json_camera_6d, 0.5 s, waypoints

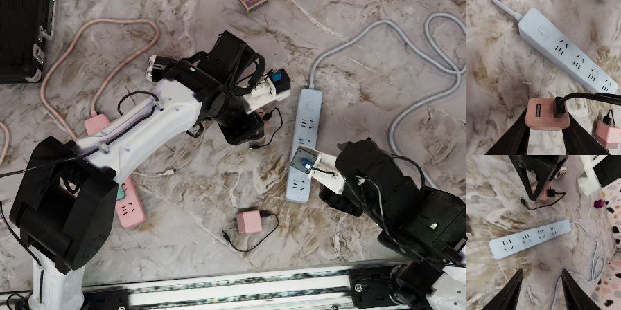R 177 15 715, -21 -33 92, 42 -88 -22, 57. L 40 -57 801, 49 23 84, 40 80 -45, 41. Camera 813, 1 -24 -97
{"right": {"position": [0.177, 0.015, 0.715], "rotation": [-0.885, -0.338, -0.321, 0.417, -0.880, -0.225], "gripper": 0.057}, "left": {"position": [0.040, -0.057, 0.801], "rotation": [0.773, -0.559, -0.299, 0.403, 0.797, -0.449], "gripper": 0.041}}

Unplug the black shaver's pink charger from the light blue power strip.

{"right": {"position": [0.174, 0.010, 0.704], "rotation": [-0.734, -0.424, -0.531, 0.579, -0.799, -0.162], "gripper": 0.058}, "left": {"position": [0.015, -0.060, 0.807], "rotation": [0.701, -0.713, 0.026, 0.697, 0.677, -0.235], "gripper": 0.000}}
